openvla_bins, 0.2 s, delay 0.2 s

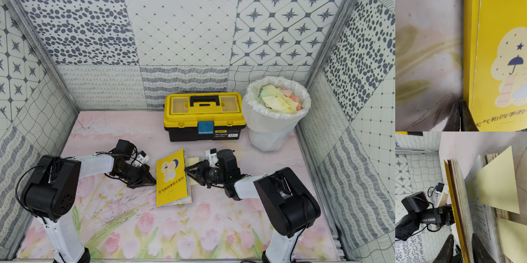R -34 156 902, -86 -3 51, 35 69 63, 22. L -183 210 952, 64 46 62, 77 -45 -45, 0. Camera 884, 0 -63 -78

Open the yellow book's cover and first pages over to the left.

124 125 123 128 133 129 63 128 128 128 128 128 128 0
